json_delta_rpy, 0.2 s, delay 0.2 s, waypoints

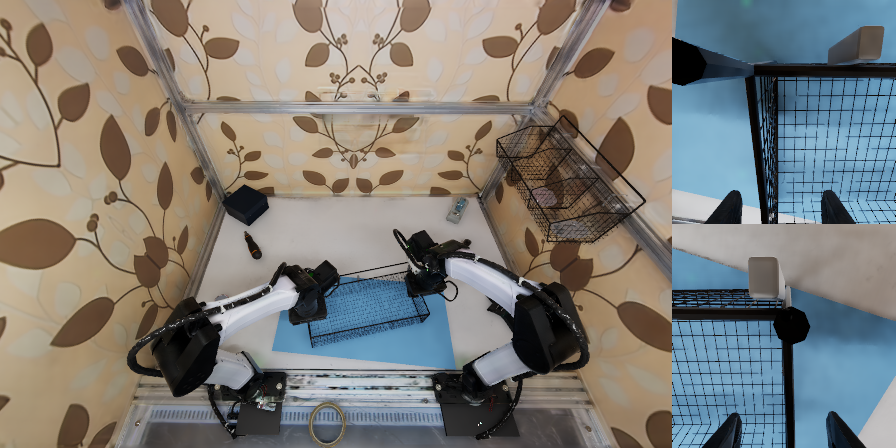R 251 -189 79, 9 3 -100, 22 -98 -1, 48. L 173 144 78, 10 1 -100, 22 -98 1, 45. Camera -134 60 880, 63 1 -77, 1 -100 0

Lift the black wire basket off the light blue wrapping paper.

{"right": {"position": {"x": -3.3, "y": -3.2, "z": -7.2}, "rotation": {"roll": -0.4, "pitch": 0.5, "yaw": 0.2}, "grip": 0.51}, "left": {"position": {"x": -2.8, "y": 4.1, "z": -6.8}, "rotation": {"roll": 0.7, "pitch": 0.3, "yaw": -0.3}, "grip": 0.47}}
